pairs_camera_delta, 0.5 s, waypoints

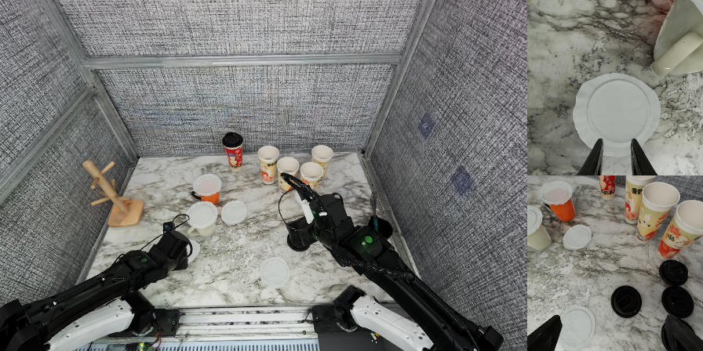R 115 131 735, -32 -7 95, 90 -34 27, 93. L -294 272 854, -6 12 99, 99 -10 7, 25. Camera 874, -2 -66 -75

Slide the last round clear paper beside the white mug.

R: position x=+1 y=+0 z=+1 rotation rx=-0.2 ry=+0.2 rz=+0.1 grip=+1 | L: position x=-5 y=-1 z=+7 rotation rx=+2.9 ry=-4.1 rz=-3.7 grip=+1
